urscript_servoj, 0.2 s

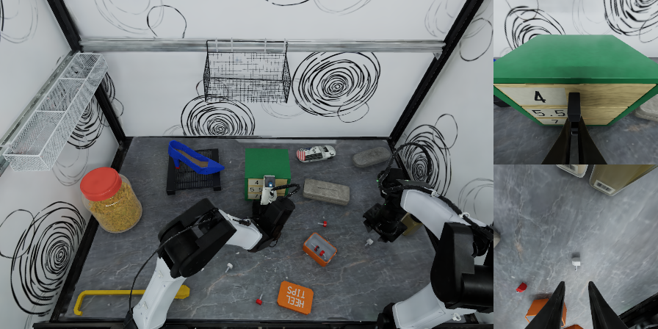R joints -7 91 58 -54 3 48, 274 -344 70, 5 -7 -100, -81 -59 0, 34. L joints -51 125 65 29 -47 -22, 417 -18 75, 94 -1 -34, -1 -100 0, 10. Camera -117 58 861, 64 -1 -76, 0 -100 1
servoj([-0.1264, 1.5869, 1.0090, -0.9406, 0.0466, 0.8303]) # right
rq_move(162) # right
servoj([-0.8888, 2.1754, 1.1430, 0.5106, -0.8147, -0.3907]) # left
rq_move(228) # left

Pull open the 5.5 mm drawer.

rq_move(161) # right
servoj([-0.9568, 2.1190, 1.0530, 0.4925, -0.8943, -0.4696]) # left
rq_move(248) # left
